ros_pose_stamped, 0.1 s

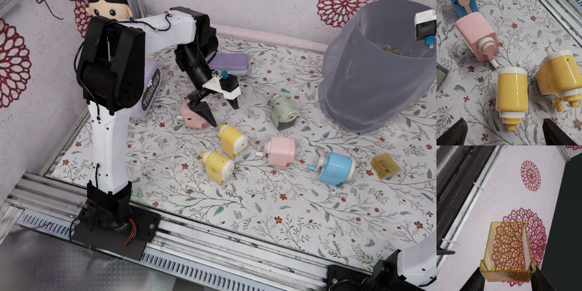R 519 -271 428, 72 63 28, -60 36 72, 47. L 307 121 117, -35 -61 -71, -87 49 1, 74. Camera -134 -5 695, 50 16 -85, 28 -96 -2
right_pose: {position: {x: 0.5194, y: -0.2709, z: 0.4281}, orientation: {x: 0.039, y: 0.597, z: 0.566, w: 0.567}}
right_gripper: {position: 0.0467}
left_pose: {position: {x: 0.3067, y: 0.1211, z: 0.1173}, orientation: {x: 0.466, y: -0.798, z: 0.189, w: 0.331}}
left_gripper: {position: 0.0741}

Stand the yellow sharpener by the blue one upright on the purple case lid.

right_pose: {position: {x: 0.5124, y: -0.2709, z: 0.4290}, orientation: {x: 0.147, y: 0.593, z: 0.627, w: 0.483}}
right_gripper: {position: 0.0328}
left_pose: {position: {x: 0.3019, y: 0.1214, z: 0.1255}, orientation: {x: 0.461, y: -0.793, z: 0.193, w: 0.348}}
left_gripper: {position: 0.0751}
